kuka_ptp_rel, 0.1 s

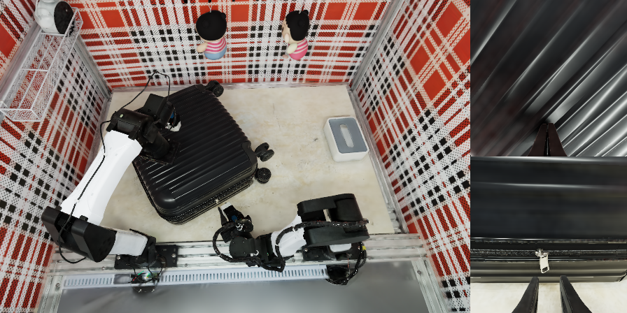R joints 95 104 28 52 65 18, 123 46 99, 87 46 -18, 47 -88 5, 24. L joints -22 79 84 -82 0 -3, 243 204 231, 21 -9 -97, -33 -94 1, 0. Camera -166 17 930, 50 -1 -86, -4 -100 -1

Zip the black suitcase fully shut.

R: PTP_REL {A1 -0.03, A2 -0.02, A3 0.06, A4 0.00, A5 -0.08, A6 0.09}
R: GRIP(23.4)
L: PTP_REL {A1 -0.02, A2 -0.05, A3 -0.02, A4 0.01, A5 -0.03, A6 -0.02}
